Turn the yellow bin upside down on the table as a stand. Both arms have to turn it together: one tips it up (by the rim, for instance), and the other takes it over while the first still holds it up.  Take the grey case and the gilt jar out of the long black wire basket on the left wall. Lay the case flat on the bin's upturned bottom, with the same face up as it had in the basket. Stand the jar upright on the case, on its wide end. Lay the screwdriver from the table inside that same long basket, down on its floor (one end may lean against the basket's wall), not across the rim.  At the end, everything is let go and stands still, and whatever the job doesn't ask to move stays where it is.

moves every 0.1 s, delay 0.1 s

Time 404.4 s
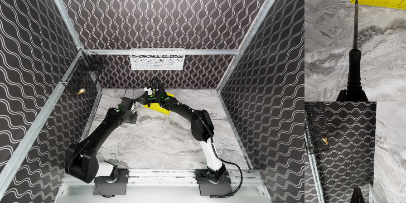C551 R468669389405526514526597495000 L466685362515588545596498472016

R488504509 L497473511511504499500
R493501508 L498474512511502499500
R497501506 L499462512518500497500
R497501506 L499449513525499494500
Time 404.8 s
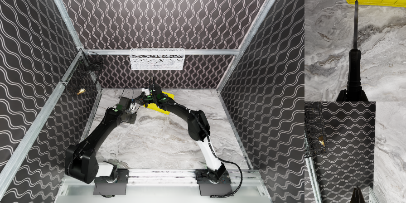C551 R466670390405527516526596495000 L466684362517588545595498468016

R497501506 L499437516532499492500
R497501505 L501429521536498490500
R497501505 L502428526537498490500
R498501503 L503428528536498490500
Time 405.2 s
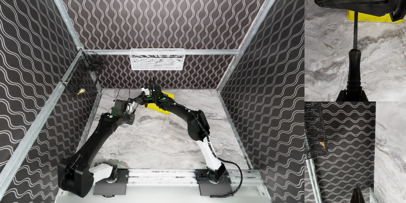C551 R465670390405526516526596495000 L465675361522578559594498467016

R499501502 L504426533536498490500
R500507501 L506418537538498490500
R501510500 L508415540537498490500
R501511499497500498500 L507413540536498490500
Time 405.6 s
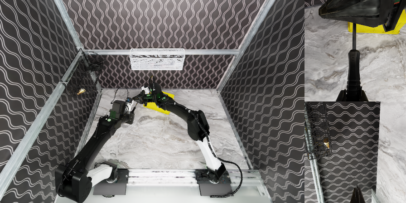C551 R465667391404524518523597497000 L466671364525569568594498467016

R501512499497499498500 L507415537534498491500
R501512499497499498500 L506416535533498491500
R501511499498499498500 L505419533531498492500
R501508498 L505419531531498492500
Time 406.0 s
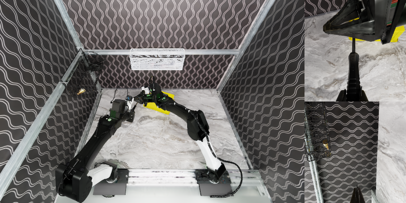C551 R465668392405524518524597496000 L467670366526566570594498467016

R501505497 L504419529530498492500
R500504497 L504420528530498492500
R501503497 L504420528530497492500
R500501498 L503421528530497492500
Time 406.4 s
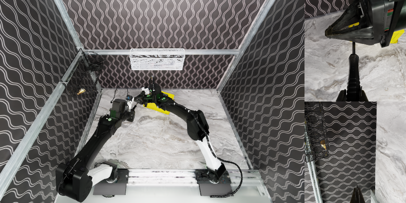C551 R465670392405526518525597494000 L467669367527565571594498467016

R500501498 L503424527529497492500
R500500497 L503431524527498493500
R499500497 L502443519523498494500
L501461514516499495500
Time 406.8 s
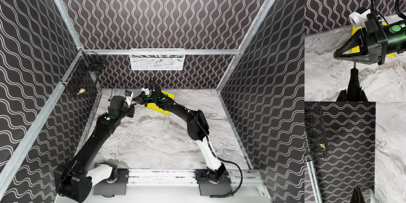C551 R465671391405526517526596494000 L468657371528553580595499467015

R499494500 L501481510509499497500
R499493501 L502495508504500499500
R498493501 L503501505
R499493501 L503505503
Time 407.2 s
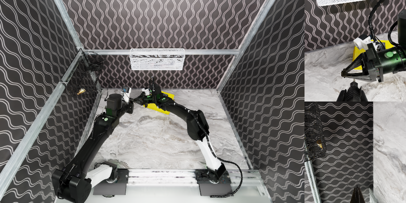C551 R465672391405528517527596493000 L468648373528542586595500469015

R499493501 L502508502
R499493501 L502510500
R498493501 L501511499497500501500
R499493501 L501511497496500501500
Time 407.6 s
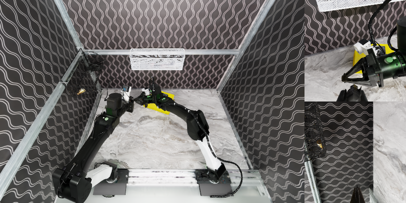C551 R465672391405528517527596493000 L468647374529540587595500469015

R499494501 L499511498496500501500
R499493501 L499511498496500501500
R499494501 L499511498496500501500
R499494501 L500510497496500501500
R499494501 L500510497496500501500
R499494501 L499509497497500500500
